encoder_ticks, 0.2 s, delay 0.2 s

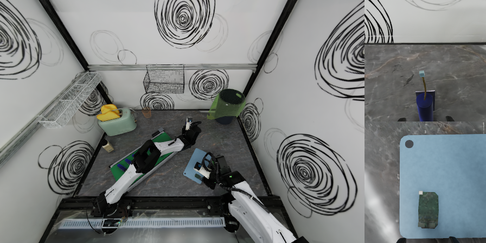R joints 18 43 20 -42 -21 -38, 143 -195 56, 25 45 -86, 87 -49 -1, 37. L joints -51 151 116 8 -52 -20, 509 -115 85, 96 7 -28, 7 -100 -4, 35. Camera -55 -71 801, 64 0 -77, 0 -100 0
2249,2542,2271,1566,1811,1619,37,1472,3766,3367,2134,1454,1822,35

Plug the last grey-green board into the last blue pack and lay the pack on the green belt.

2249,2542,2271,1566,1811,1619,37,1470,3790,3375,2165,1431,1810,36
